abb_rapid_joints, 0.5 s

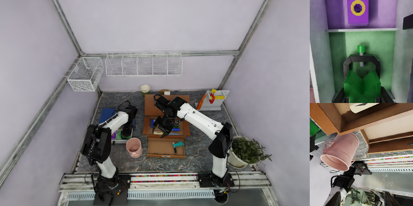R joints 46 111 109 -80 -30 75, 213 38 200, -27 44 -85, -50 -82 -27, 55. L joints -17 99 66 -60 -14 -105, 288 257 61, 2 23 -97, 100 -3 1, 40. Camera -115 52 888, 63 0 -77, -1 -100 -1
T_ROB_R: MoveAbsJ [46.0,110.9,109.3,-80.1,-29.9,74.9], vmax, fine, tool0;
T_ROB_R: g_MoveTo 54.6;
T_ROB_L: MoveAbsJ [-16.6,98.8,66.4,-60.2,-14.3,-105.2], vmax, fine, tool0;
T_ROB_L: g_MoveTo 39.8;

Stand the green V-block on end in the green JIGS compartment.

T_ROB_R: g_MoveTo 54.4;
T_ROB_L: MoveAbsJ [-16.5,99.0,65.2,-58.6,-14.4,-105.2], vmax, fine, tool0;
T_ROB_L: g_MoveTo 0.0;
